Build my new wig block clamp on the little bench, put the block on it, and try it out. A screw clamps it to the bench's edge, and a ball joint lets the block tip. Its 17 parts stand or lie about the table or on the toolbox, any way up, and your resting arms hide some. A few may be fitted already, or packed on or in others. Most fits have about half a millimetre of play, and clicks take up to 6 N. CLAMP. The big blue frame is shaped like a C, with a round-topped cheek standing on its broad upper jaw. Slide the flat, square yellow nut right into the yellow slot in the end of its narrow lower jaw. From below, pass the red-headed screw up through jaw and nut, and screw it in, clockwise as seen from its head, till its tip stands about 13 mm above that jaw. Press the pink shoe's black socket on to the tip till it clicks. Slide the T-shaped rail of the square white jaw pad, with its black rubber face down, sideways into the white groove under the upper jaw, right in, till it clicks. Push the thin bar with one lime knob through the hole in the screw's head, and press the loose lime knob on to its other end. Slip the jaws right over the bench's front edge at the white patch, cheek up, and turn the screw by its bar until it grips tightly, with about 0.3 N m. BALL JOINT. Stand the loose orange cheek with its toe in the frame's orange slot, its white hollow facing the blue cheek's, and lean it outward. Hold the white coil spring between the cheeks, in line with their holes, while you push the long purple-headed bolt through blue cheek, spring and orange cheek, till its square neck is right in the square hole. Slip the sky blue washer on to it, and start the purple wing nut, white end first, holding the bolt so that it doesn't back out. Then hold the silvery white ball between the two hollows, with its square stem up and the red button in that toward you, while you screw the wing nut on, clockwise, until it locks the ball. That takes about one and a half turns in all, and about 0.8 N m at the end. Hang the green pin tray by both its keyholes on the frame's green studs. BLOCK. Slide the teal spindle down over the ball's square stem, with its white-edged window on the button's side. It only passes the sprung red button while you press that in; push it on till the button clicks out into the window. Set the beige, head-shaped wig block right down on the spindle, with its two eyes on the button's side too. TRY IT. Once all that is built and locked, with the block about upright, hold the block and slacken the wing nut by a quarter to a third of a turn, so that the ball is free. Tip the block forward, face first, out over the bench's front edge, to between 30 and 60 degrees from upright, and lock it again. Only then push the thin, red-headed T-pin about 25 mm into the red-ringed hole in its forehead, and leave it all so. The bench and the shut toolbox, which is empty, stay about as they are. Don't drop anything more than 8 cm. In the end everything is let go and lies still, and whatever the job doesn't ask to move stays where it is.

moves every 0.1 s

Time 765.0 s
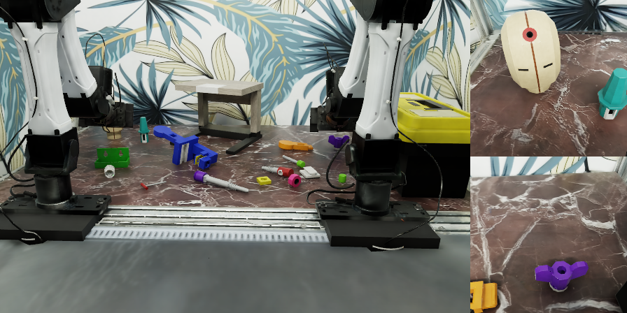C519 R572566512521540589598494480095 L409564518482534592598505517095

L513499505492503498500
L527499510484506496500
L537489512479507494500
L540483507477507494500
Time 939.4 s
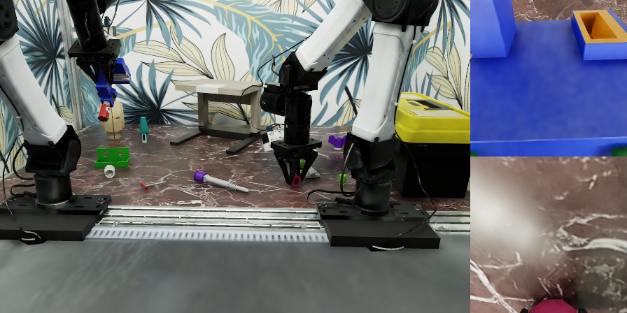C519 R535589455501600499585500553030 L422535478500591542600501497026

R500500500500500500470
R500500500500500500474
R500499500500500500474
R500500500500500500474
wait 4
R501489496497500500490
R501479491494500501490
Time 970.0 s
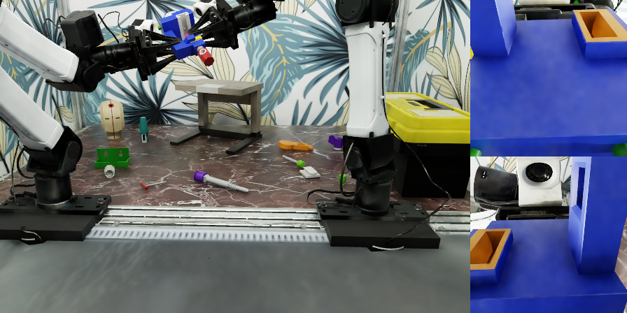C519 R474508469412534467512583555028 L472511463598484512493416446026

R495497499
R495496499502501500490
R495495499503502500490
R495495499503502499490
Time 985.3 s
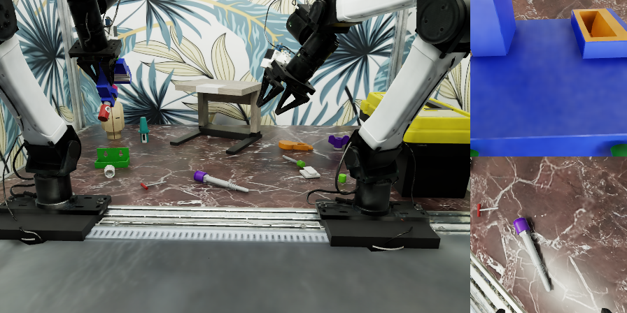C519 R519548462444580521576539552058 L422535478500591542600501496026

R535531507511515487500
R536531507511516487500
R537531507511516487500
R535529507510516488500
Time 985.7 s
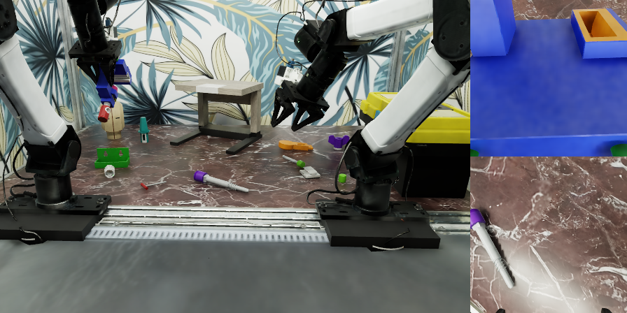C519 R528558461456584531585528545058 L422535478500591541600502496026

R537529508511516487500
R539529508512517486500
R532522508511514488500
R530520507509513489500
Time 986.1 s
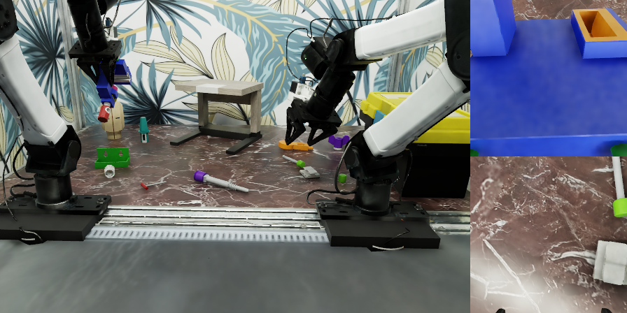C519 R536566460468586540591517537058 L422535478500591541600501496026

R527519507508512491500
R523517506507511492500
R522516504507510493500
R520513505507509493500
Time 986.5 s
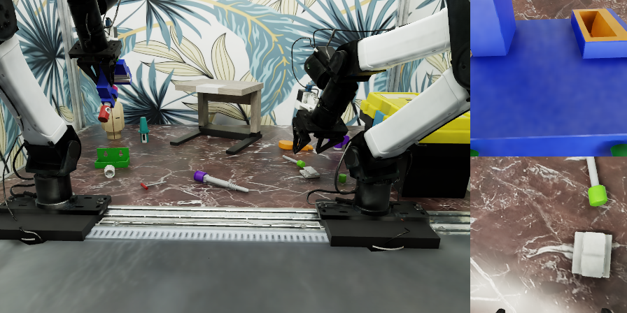C519 R542571460476586545595510531058 L423535478500591541600501496026

R520514503507509493500
R517510504505508494500
R515508504505507495500
R514507504505506495500
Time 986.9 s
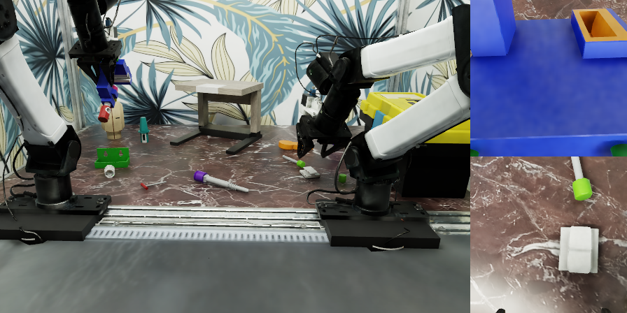C519 R544573459480585548596507528058 L423535478500591541600501496026

R514510503505506495500
R515511502505507495500
R515510503505507495500
R515509503505507495500
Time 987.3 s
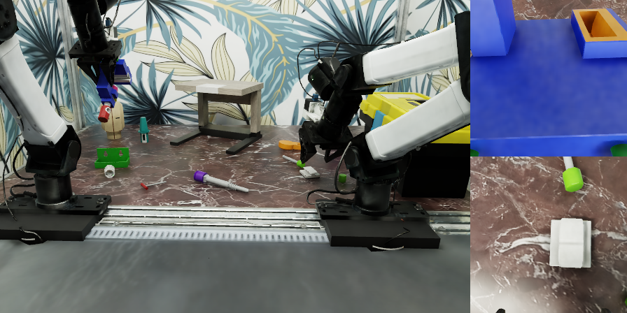C519 R546576459482585549597505525058 L423535478500591541600501496026

R512506504505506496500
R511505504504505496500
R509503505504504497500
R509502505504504497500
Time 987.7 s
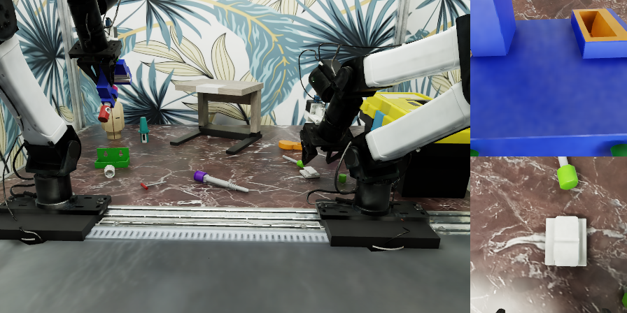C519 R547577458484585550597504524058 L423535478500591541600501496026

R509503505504504497500
R508503504504504497500
R507502504503503497500
R505500503502502498500
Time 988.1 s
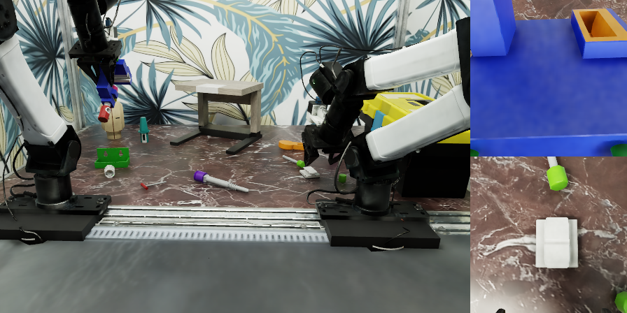C519 R549578459487584552598502522058 L423535478500591541600501496026

R502499503
R501500501
hold
hold
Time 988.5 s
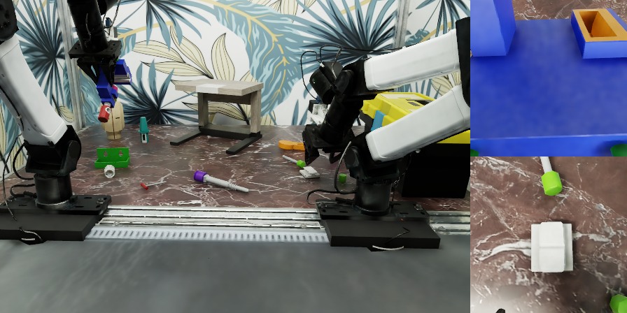C519 R549577460488583554598501521058 L423535478500591541600501496026

hold
R497508508502500500500
R495513516503499501500
R494516520504499501500
R493511522505499502500
